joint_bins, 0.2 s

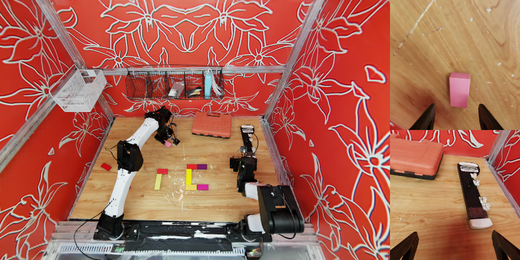R joints 3 81 17 37 12 -3, 353 -324 86, 88 -16 -44, -11 -98 15, 93. L joints -20 149 142 -75 -1 105, 500 130 53, 14 -4 -99, -82 55 -14, 52. Camera -121 -82 899, 64 3 -77, 1 -100 -2

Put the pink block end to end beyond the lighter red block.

128 128 128 128 128 128 255 128 128 128 128 128 128 140
